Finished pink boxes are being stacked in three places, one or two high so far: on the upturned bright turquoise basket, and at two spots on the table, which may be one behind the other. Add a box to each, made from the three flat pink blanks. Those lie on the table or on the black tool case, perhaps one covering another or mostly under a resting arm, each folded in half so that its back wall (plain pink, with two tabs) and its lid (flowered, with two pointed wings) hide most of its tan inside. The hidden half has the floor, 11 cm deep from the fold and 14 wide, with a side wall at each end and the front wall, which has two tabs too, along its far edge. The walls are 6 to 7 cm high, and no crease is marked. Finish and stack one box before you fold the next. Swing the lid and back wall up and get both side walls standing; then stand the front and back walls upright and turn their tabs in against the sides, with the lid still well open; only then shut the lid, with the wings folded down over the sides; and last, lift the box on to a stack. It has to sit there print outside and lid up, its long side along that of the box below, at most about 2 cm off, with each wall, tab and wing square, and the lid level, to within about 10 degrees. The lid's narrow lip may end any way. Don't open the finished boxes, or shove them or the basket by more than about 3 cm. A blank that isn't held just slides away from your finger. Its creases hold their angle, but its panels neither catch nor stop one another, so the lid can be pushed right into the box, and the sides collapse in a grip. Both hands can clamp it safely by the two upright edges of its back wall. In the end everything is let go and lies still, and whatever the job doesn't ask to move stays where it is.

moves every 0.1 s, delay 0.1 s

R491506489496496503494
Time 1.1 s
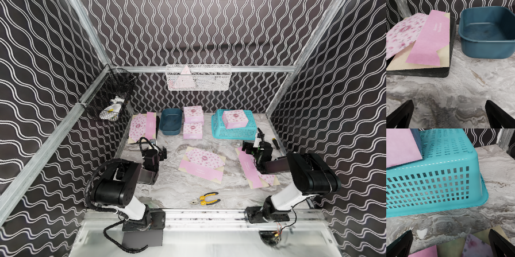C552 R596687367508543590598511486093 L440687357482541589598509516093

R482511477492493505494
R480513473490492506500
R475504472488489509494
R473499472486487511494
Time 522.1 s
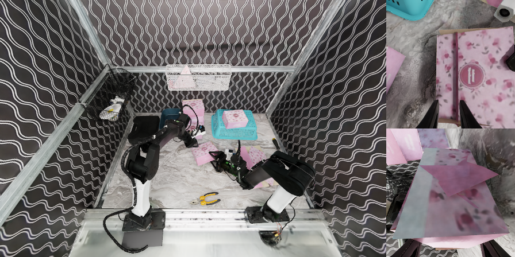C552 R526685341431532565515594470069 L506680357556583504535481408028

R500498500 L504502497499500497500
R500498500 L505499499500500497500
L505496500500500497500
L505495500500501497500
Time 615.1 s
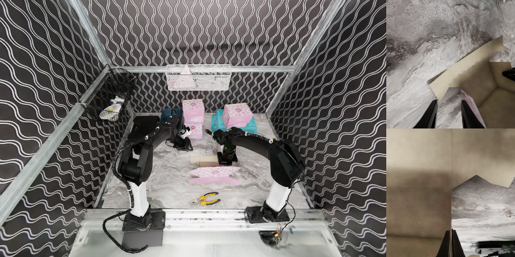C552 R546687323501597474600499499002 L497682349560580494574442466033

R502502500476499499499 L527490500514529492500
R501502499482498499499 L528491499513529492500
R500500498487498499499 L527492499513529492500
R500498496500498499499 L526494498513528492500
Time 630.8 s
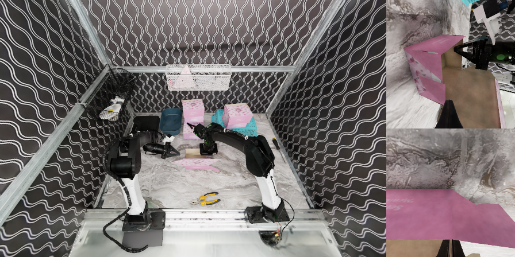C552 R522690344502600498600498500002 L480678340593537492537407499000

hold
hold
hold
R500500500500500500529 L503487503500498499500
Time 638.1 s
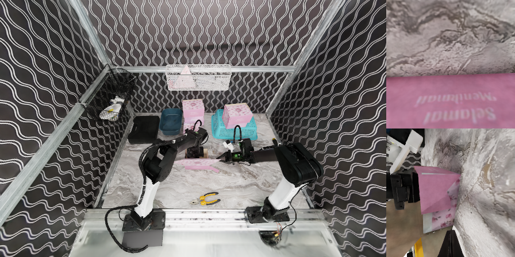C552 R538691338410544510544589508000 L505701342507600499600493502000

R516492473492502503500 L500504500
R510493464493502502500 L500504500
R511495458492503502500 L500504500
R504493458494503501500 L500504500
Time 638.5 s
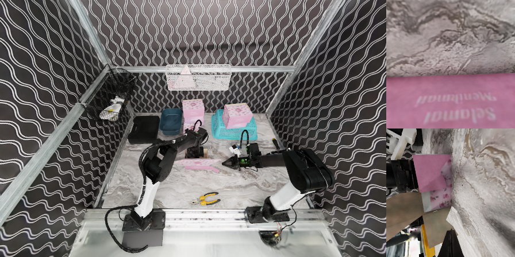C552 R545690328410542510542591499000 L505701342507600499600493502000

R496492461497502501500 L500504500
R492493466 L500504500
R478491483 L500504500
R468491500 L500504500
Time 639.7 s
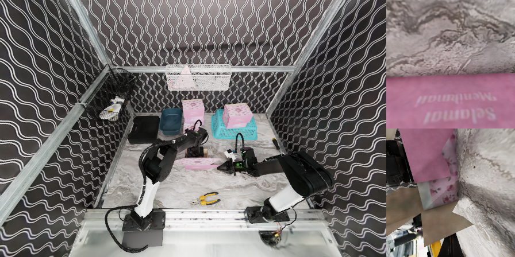C552 R535690326409540507540591494000 L505701342507600499600493502000

R483496530501488500500 L500504500
R476497521500488500500 L500504500
R472498515499489500500 L500504500
R473498505498491499500 L500504500
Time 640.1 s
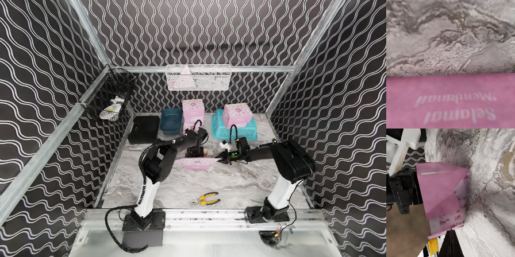C552 R530690338408539499539592501000 L505701342507600499600493502000

R477498501498493499500 L500504500
R485497499498496499500 L500504500
R489497501 L500504500
R507498496499501500500 L500504500
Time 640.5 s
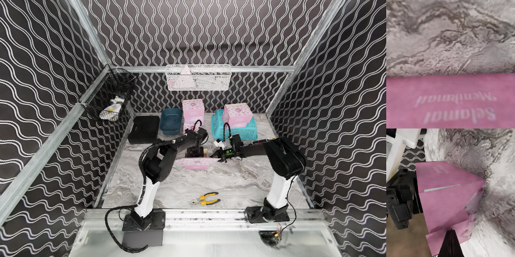C552 R524690339408539493539592503000 L505701342507600499600493502000

R522498492499504500500 L500504500
R532498488499505500500 L500504500
R531489481501508501500 L500504500
R524480475503510502500 L500504500
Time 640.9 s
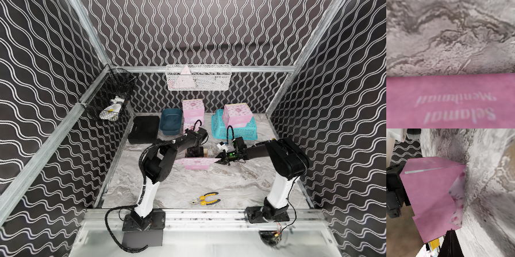C552 R531692336409540495540591497000 L505701342507600499600493502000

R515475467504510504500 L500504500
R508473467503511505500 L500504500
R504475477503510505500 L500504500
R500473479503510506500 L500504500
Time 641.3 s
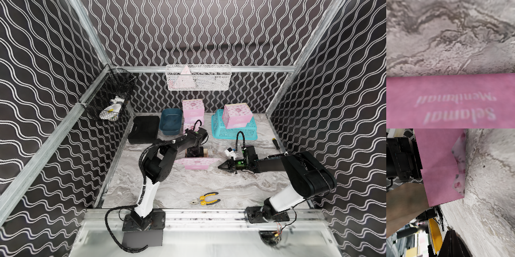C552 R537687322407537504537593495000 L505701342507600499600493502000

R498470479503510507500 L500504500
R498474483502509506500 L500504500
R496466491502507507500 L500504500
R493459499501506508500 L500504500
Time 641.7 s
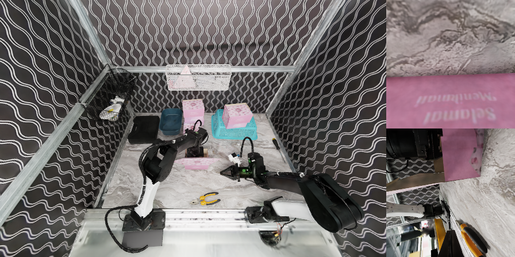C552 R537679313405530510530595495000 L505701342507600499600493502000

R493463501501505507500 L500504500
R495475511500504505500 L500504500
R497489523498504502500 L500504500
R501495527498502501500 L500504500
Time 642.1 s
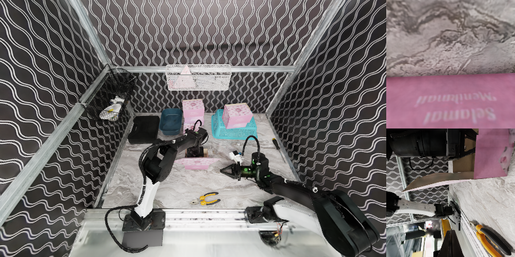C552 R535671312404524512524597496000 L505701342507600499600493502000

R504491526 L500504500
R504487524505497502500 L500504500
R502490521505494501500 L500504500
R498492523504492501500 L500504500
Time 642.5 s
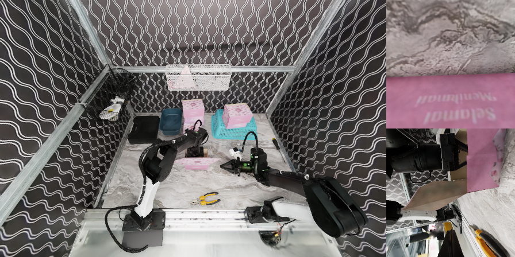C552 R537671321404524512523597493000 L505701342507600499600493502000

R496493522503492501500 L500504500
R491494522503492501500 L500504500
R487494522503492500500 L500504500
R482494520503492500500 L500504500
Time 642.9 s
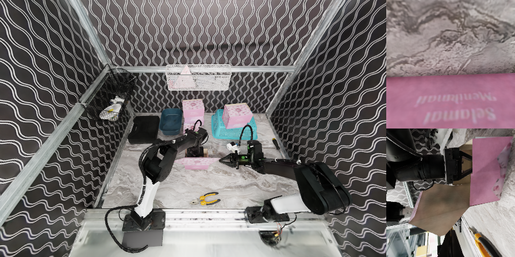C552 R536671328403523506523597495000 L505701342507600499600493502000

R480494517502492500500 L500504500
R483495508502493500500 L500504500
R483494505502494500500 L500504500
R484494504501496500500 L500504500
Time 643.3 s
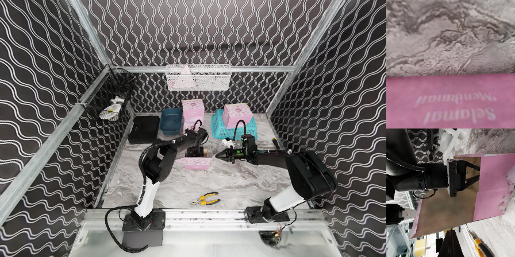C552 R531671333403523500523597497000 L505701342507600499600493502000

R484493505501497500500 L500504500
R485493506 L500504500
R489492506 L500504500
R489492506 L500504500
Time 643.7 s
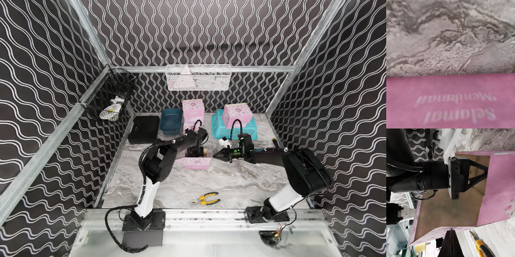C552 R528671333403523496523597498000 L505701342507600499600493502000

R488493505 L500504500
R488494505 L500504500
R490496504 L500504500
R492497504 L500504500
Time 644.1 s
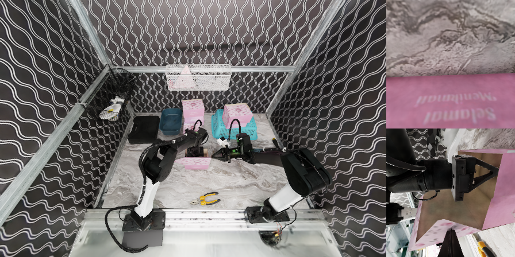C552 R525670333403522494522597498000 L505701342507600499600493502000

R494498504 L500504500
R496499503 L500504500
R497500503 L500504500
R497500503 L500504500
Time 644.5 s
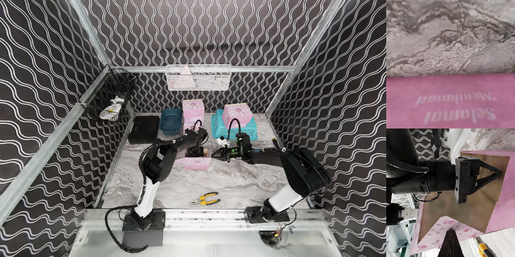C552 R524669333403522495522598499000 L505701342507600499600493502000

R497501503 L500504500
R497501502 L500504500
R498501502 L500504500
L500504500
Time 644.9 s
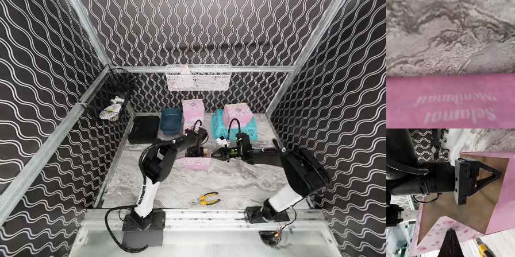C552 R524669333403523496523597499000 L505701342507600499600493502000

L500504500
L500504500
L500504500
L500504500
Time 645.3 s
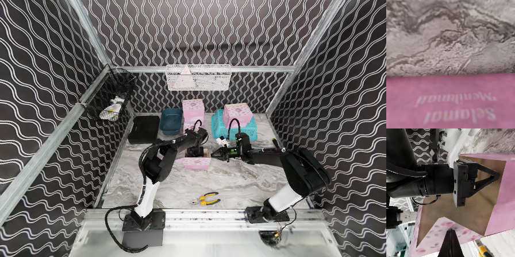C552 R524670334403524497524597499000 L505701342507600499600493502000

L498492497
L495480494
L495468495
L494456494
L496442494500501498500
L500430497503501494500
L502422497504501492500
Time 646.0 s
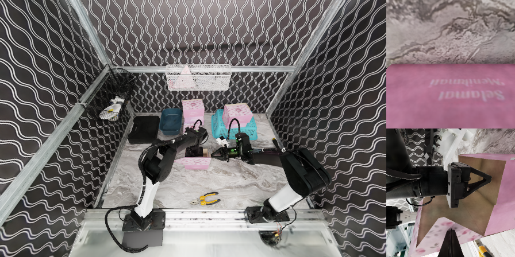C552 R524670334403524497524597499000 L503696340503600495600497502000

L501434497504501492500
L490443501503501486500
L478451504501501481500
L477457505501501480500
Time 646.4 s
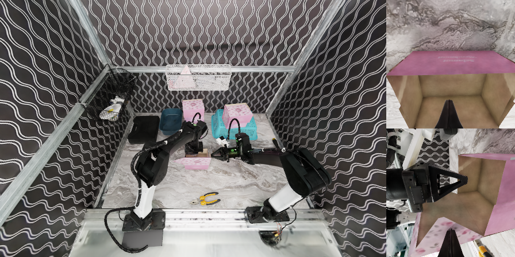C552 R524670334403524497524597498000 L502683341508600498600492503000

R511501509501500494500 L477462502503502477500
R523503519502500488500 L482469496504504474500
R524502521502501488500 L491473494504506476500
R512494524502501483500 L489471499507505473500
